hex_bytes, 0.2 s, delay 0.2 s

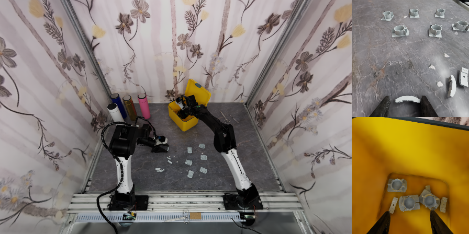R 44 822 718, -46 72 52, 70 -6 71, 53. L -58 884 449, 87 47 -14, -16 1 -99, 41. Camera 897, 1 77 63, 100 -1 0

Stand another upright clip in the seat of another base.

8B27F96168027F87FF77D86581D74C8177D77CE968
